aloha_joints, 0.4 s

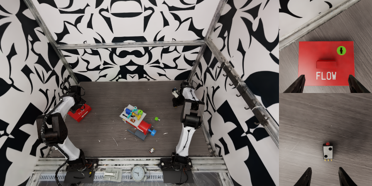R joints -13 122 96 -57 -6 -28, 430 -384 46, 14 7 -99, 27 -96 -3, 44. L joints 8 101 75 -42 -22 -44, 385 420 108, 27 41 -87, 84 -54 0, 71. Camera -133 -87 921, 62 1 -78, 0 -100 -2
[0.138, 1.756, 1.314, -0.738, -0.378, -0.772, 0.79, -0.226, 2.136, 1.682, -0.991, -0.102, -0.489, 0.49]

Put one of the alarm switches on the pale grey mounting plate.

[0.138, 1.756, 1.314, -0.738, -0.378, -0.772, 0.80, -0.228, 2.105, 1.672, -0.914, -0.126, -0.510, 0.49]
